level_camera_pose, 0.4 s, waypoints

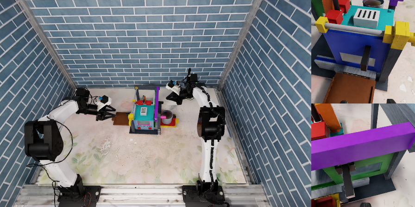R 68 720 623, -83 52 21, 27 3 96, 0. L -255 706 503, 86 48 15, 17 -1 -99, 40. Camera 875, -1 78 63, 100 2 0
R517680406417552521527503596000 L436676376586548515517499401040

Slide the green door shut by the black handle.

R516680408416550522526500597000 L436676376586548515517499401041
